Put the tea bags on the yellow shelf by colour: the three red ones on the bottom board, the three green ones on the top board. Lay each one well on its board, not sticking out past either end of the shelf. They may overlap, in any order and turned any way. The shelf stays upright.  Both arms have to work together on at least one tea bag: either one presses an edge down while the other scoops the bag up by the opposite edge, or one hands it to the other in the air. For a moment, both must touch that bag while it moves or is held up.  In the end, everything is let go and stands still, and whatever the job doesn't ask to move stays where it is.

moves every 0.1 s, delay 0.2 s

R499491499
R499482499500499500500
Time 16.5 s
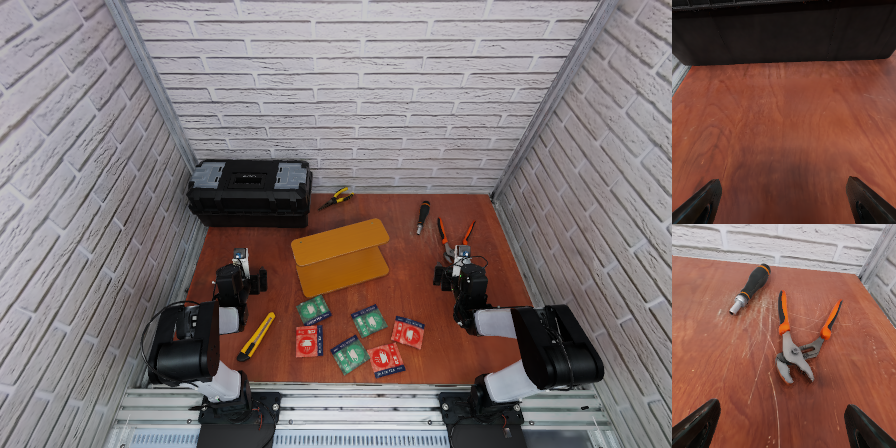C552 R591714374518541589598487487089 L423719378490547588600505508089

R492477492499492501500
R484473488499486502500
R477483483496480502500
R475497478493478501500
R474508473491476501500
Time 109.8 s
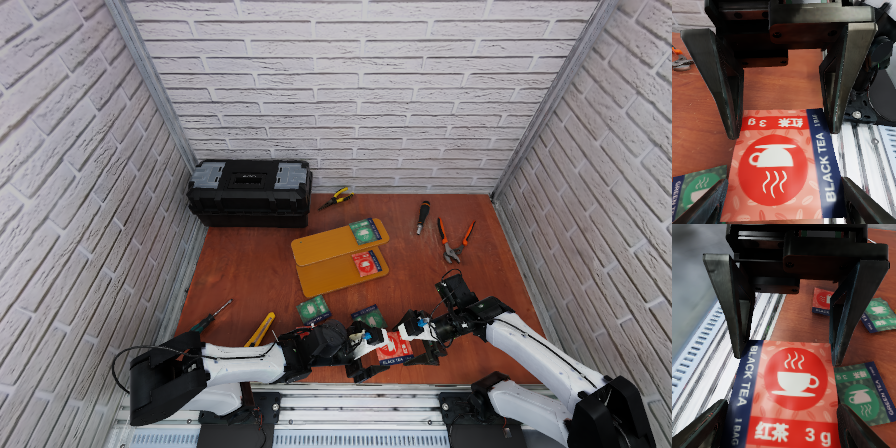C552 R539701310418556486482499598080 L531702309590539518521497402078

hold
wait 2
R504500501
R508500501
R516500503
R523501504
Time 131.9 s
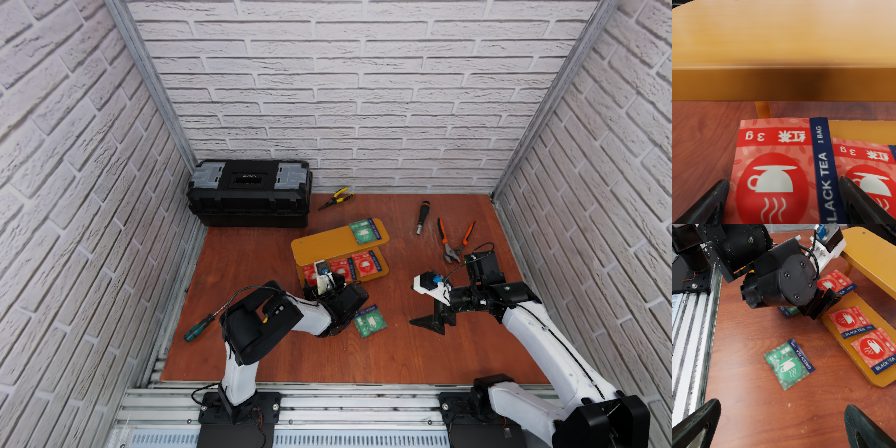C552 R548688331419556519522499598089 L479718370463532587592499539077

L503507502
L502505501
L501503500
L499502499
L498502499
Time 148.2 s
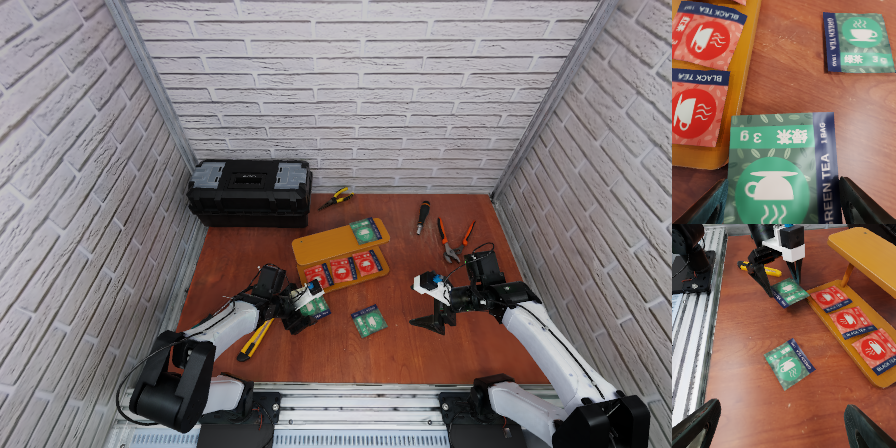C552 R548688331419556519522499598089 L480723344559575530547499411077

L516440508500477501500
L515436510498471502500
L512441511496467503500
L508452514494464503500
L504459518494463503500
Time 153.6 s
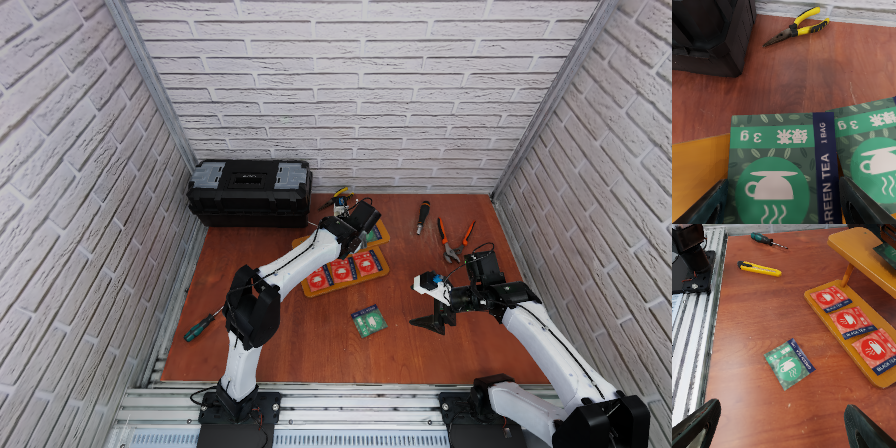C552 R547688331419556519522499598089 L497693389487574566598501519077

L504502500500500499514
L504502500500500500513
L504502500500500500508
L503502500
L503502500
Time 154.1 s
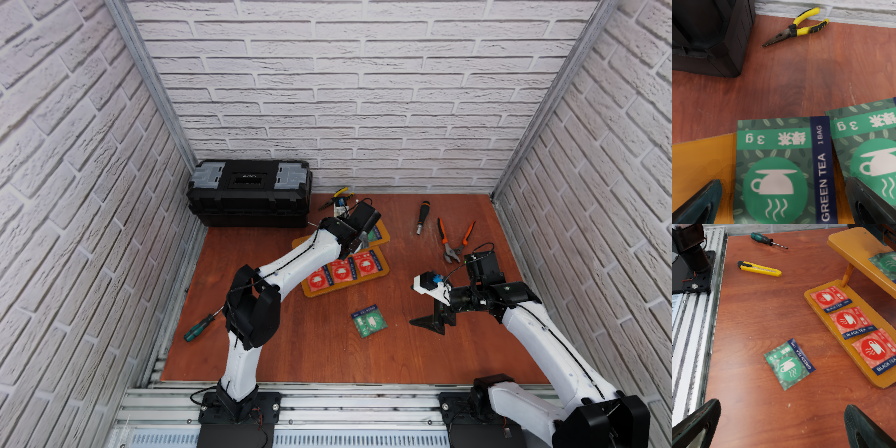C552 R547688331419556519522499598089 L497693390487574566598500519089

L503502500
L503502500
L502501500
hold
hold
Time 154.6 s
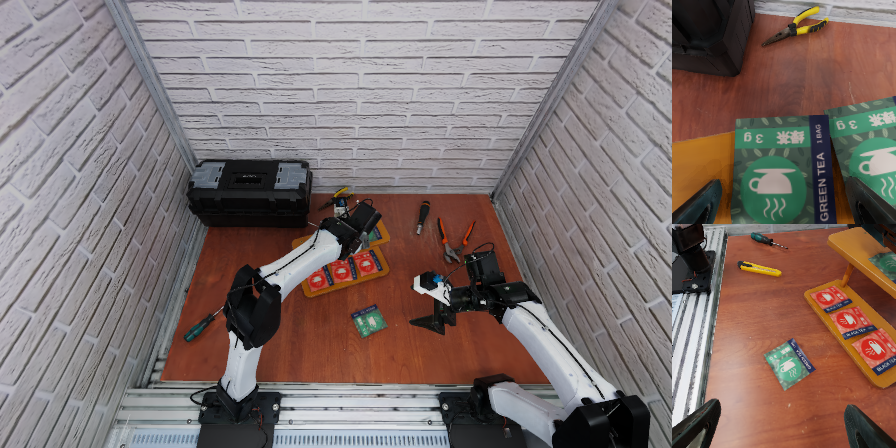C552 R547688331419556519522499598089 L498694389487574566598500519089

L500498501
L500498501
L500498501
L500498501
hold
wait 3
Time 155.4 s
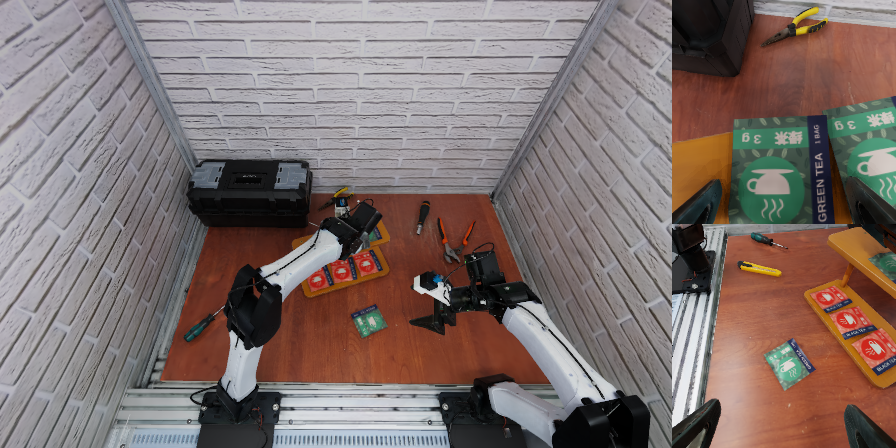C552 R547688331419556519522499598089 L498694390487574566598500519089

L500492498
L501483496
L504470485499505500500
L506463474498509501500
L508474462497516502500
L510479455498522501500
L512488452499527499500
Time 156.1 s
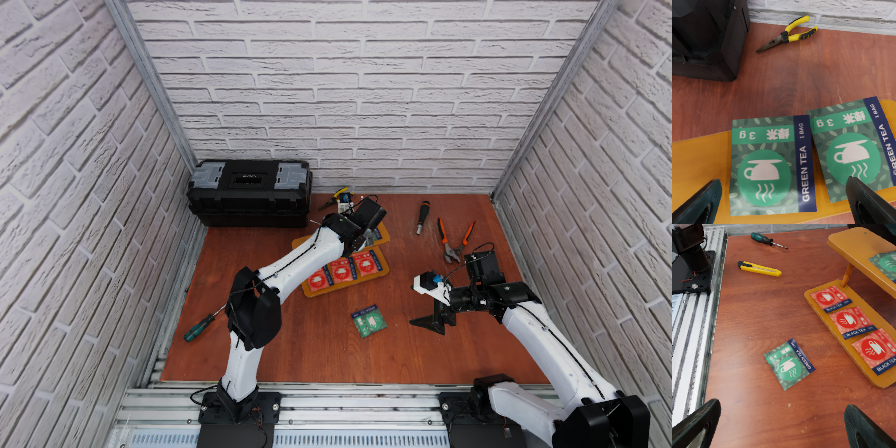C552 R547688331419556519522499598089 L502687386490574567599500514089

L516498455499529499500
L520508460499530498500
L523512463499531497500
L523516464499532497500
L523516465500532495500
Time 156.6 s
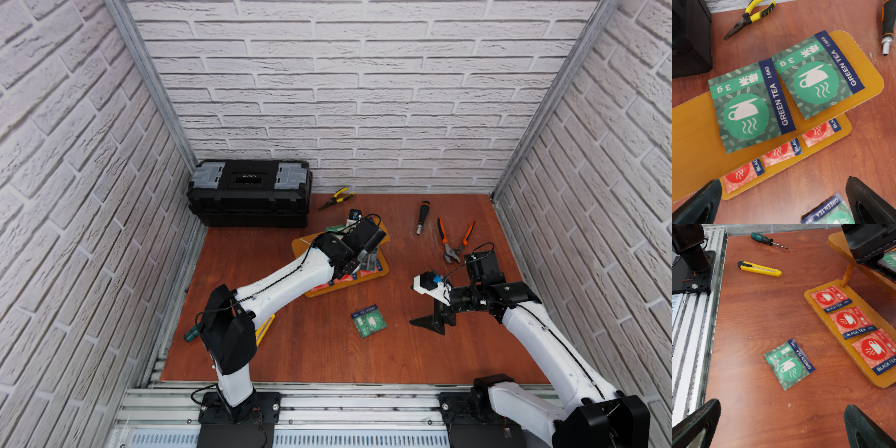C552 R547688331419556519522499598089 L506689369508576564599503483089

L522517467501532494500
L521519467501532494500
L518509477502525494500
L518509477502525493500
L518512475503526493500
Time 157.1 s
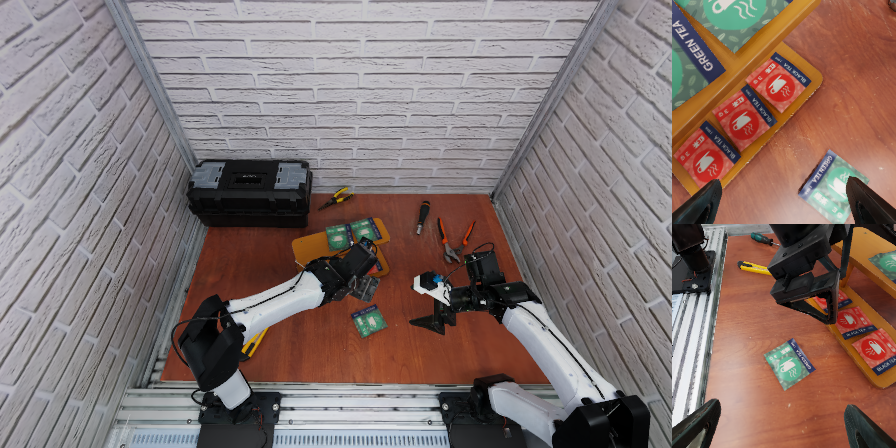C552 R547688331419556519522499598089 L512702357527579555588503452089

L514509477502523494500
L514512475502524494500
L515514475502526493500
L512511477502522493500
L511514475502524494500
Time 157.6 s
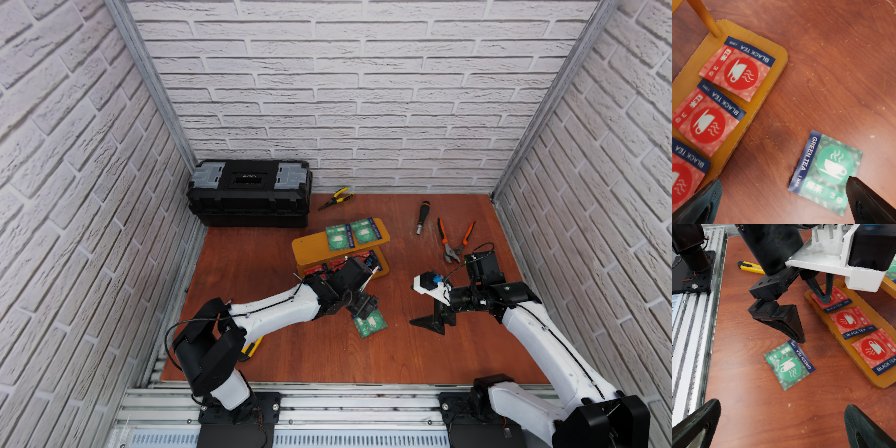C552 R547688331419556519522499598089 L515711350540579547575502433089

L513512476502525493500
L512511477502523493500
L511512481501519493500
L512511486502516493500
L511513488501513494500
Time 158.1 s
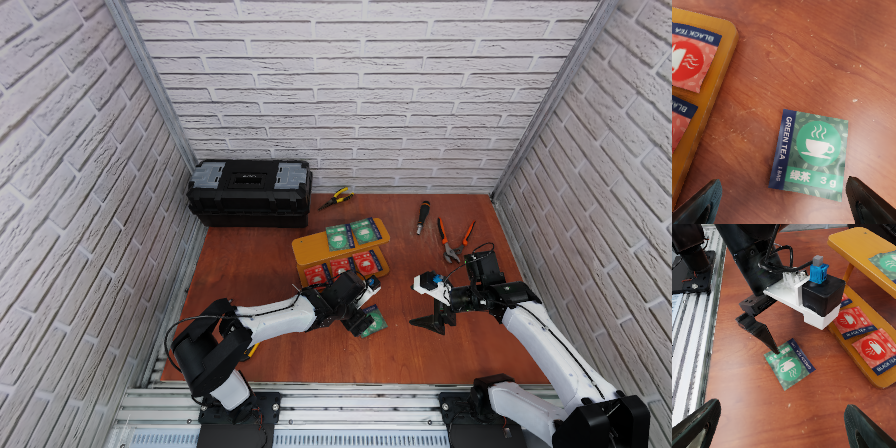C552 R547688331419556519522499598089 L517720343550579536558501419089

L509514489500512496500
L507512489500510496500
L506508490500509496500
L505508491499508496500
L505509492499507496500
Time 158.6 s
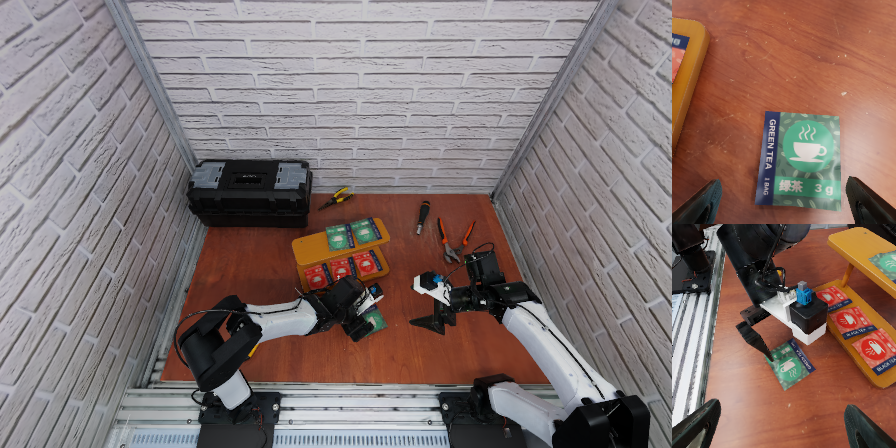C552 R547688331419556519522499598089 L519724341554577533551501414089

L505510492499506497500
L504510492499505497500
L503507492499505497500
L502504492499505497500
L502502492499505497500
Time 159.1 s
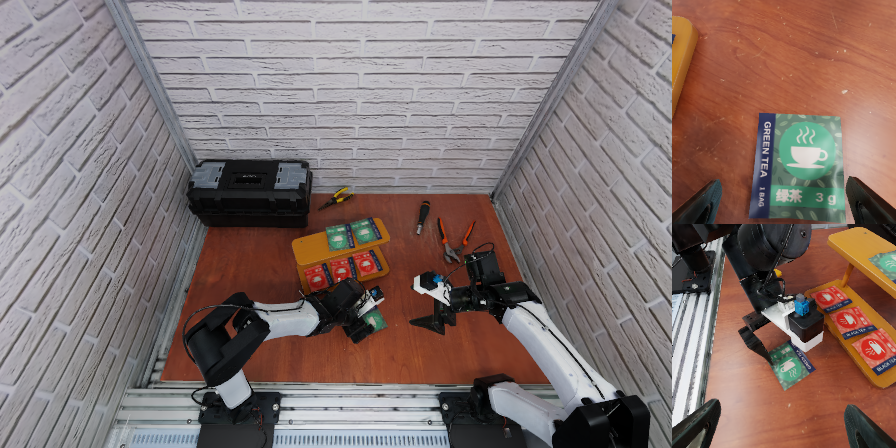C552 R547688331419556519522499598089 L520727341555577532550501413089

L502502491498505497500
L501502491498505498500
L501503491498505498500
L501502492498504498500
L501500495499503498500
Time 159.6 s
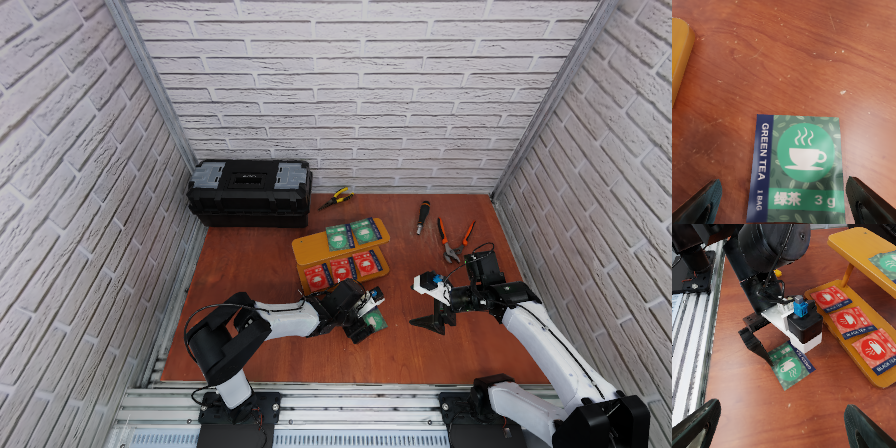C552 R547688331419556519522499598089 L521728341557576531548500412089

L501499498
L501498500
L501498500
hold
hold
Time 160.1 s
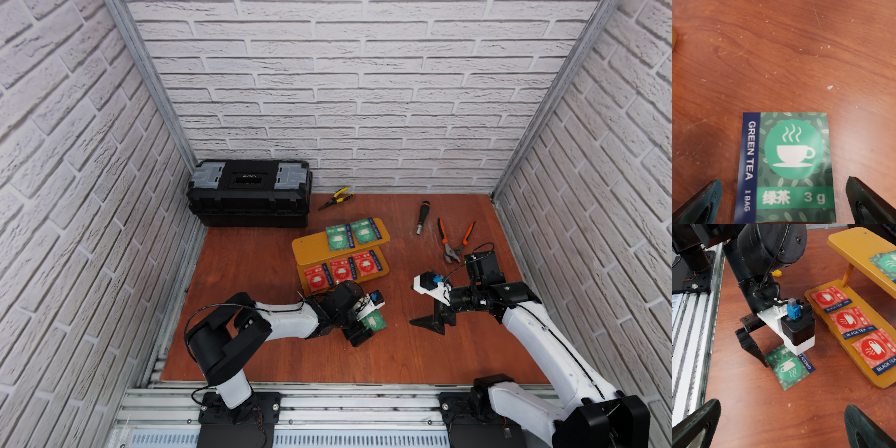C552 R547688331419556519522499598089 L521728339559576528545498411089

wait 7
L502503501500501500500
L505507501500502500500
L505507500
L505511500
L503512500
L503512500
L502514499
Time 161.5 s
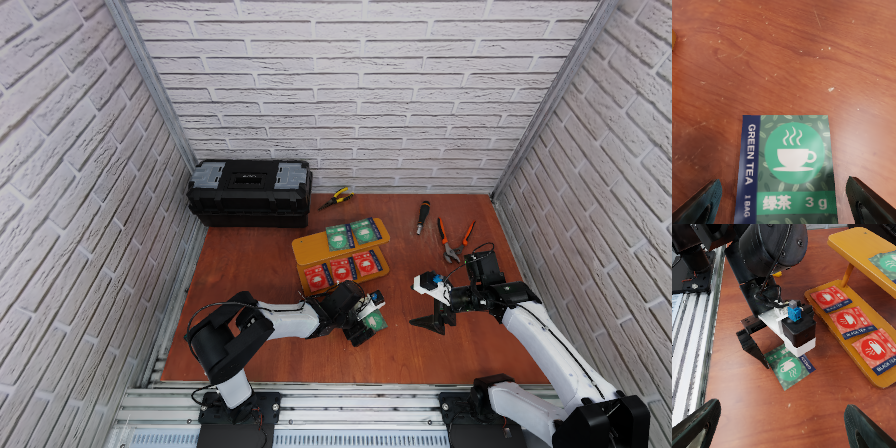C552 R547688331419556519522499598089 L522729339559575529545498411089

L501515499
L500514498
L500512498
L501510498
L501509499
